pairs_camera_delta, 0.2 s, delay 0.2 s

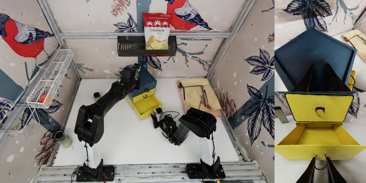R 116 164 965, -46 -45 76, 87 -38 31, 30. L 0 -76 904, 33 -25 91, 92 31 -24, 29. Camera 883, 1 -64 -77

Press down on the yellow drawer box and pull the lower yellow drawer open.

R: position x=+25 y=+36 z=-33 rotation rx=-0.4 ry=-0.2 rz=-0.2 grip=-30 | L: position x=-3 y=+25 z=+16 rotation rx=-5.0 ry=-1.2 rz=+1.5 grip=-1
